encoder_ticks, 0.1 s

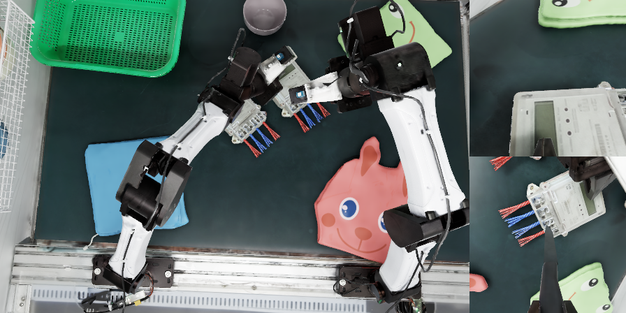R joints 20 125 136 -88 -2 -85, 428 -138 214, 20 11 -97, 94 27 22, 18. L joints -29 135 94 4 21 16, 511 -40 64, 48 -67 -57, -82 -58 -1, 0. Camera 175 59 940, 13 1 -99, 4 -100 0
2274,3475,3601,1051,2030,1081,18,1722,3579,3114,2089,2284,2233,0

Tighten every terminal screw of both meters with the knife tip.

2273,3481,3594,1059,2031,1085,0,1722,3584,3110,2074,2287,2237,0
